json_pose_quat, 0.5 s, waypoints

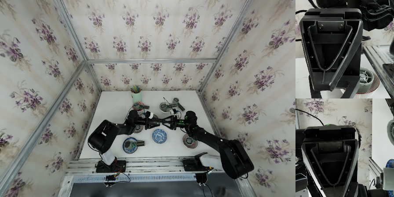R 243 -68 207, 17 98 -12, -4 -12 -99, 45. L 235 -26 210, -13 -99 1, -99 13 1, 31. Camera -122 58 896, 65 -2 -76, -2 -100 1
{"right": {"position": [0.243, -0.068, 0.207], "rotation": [0.661, -0.746, 0.071, -0.051], "gripper": 0.045}, "left": {"position": [0.235, -0.026, 0.210], "rotation": [0.538, 0.467, -0.526, 0.464], "gripper": 0.031}}

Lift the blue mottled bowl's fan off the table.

{"right": {"position": [0.269, -0.121, 0.193], "rotation": [0.606, -0.782, 0.009, -0.142], "gripper": 0.046}, "left": {"position": [0.236, -0.015, 0.210], "rotation": [0.532, 0.491, -0.519, 0.455], "gripper": 0.000}}
